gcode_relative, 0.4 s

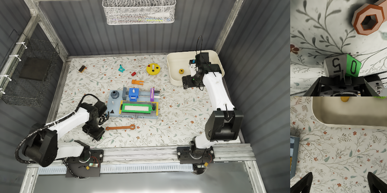R 338 -305 185, 36 3 -93, 11 -99 1, 90. L 104 255 35, -21 14 -97, -55 -83 0, 56. Camera -182 -48 959, 50 1 -86, -3 -100 -3

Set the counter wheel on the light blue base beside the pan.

T1 G91 G1 X0.0 Y0.0 Z0.0 A0.0 B0.0 C0.0 S90.4
T2 G91 G1 X-0.3 Y-0.6 Z0.1 A-0.4 B0.2 C0.2 S2.1
